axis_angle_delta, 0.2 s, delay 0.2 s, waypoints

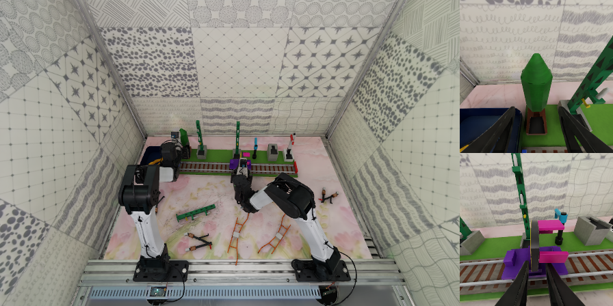R 449 -17 79, 99 -6 -13, -7 -100 -4, 27. L 554 296 133, 96 -4 -26, -4 -100 0, 66. Camera -135 44 878, 64 0 -76, 0 -100 0

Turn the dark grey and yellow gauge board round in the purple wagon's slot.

right position: 0.9 0.4 -0.5; rotation: -0.61 0.27 0.75 2.1; gripper: 2.6
left position: 0.0 0.0 -0.1; rotation: 0.80 0.55 -0.25 0.1; gripper: 6.6
